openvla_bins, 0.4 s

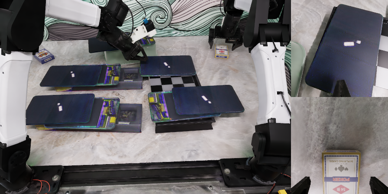R 345 -226 894, 9 47 88, 98 14 -17, 90. L -4 -148 749, 67 37 65, 31 65 -69, 0. Camera 508, -2 -71 -70

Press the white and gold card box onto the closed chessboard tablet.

128 136 133 127 128 128 253 128 128 128 128 128 128 0
